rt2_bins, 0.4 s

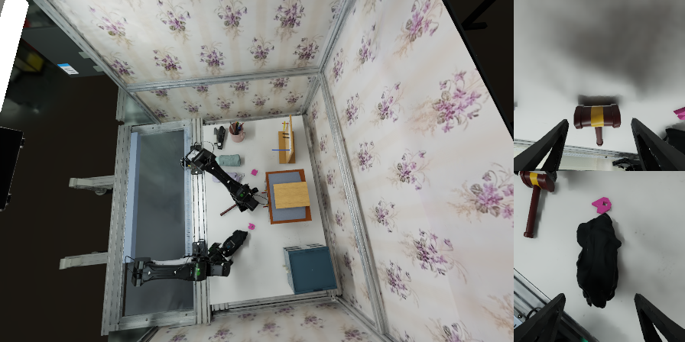R 167 -267 102, 35 28 -89, 64 -77 1, 88. L 260 -4 38, -15 -9 -98, 45 -89 1, 82. Camera 352 -168 1279, 3 27 -96, 99 -11 0

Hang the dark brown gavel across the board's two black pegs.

0 127 128 128 128 129 128 2 127 127 121 128 128 128 19
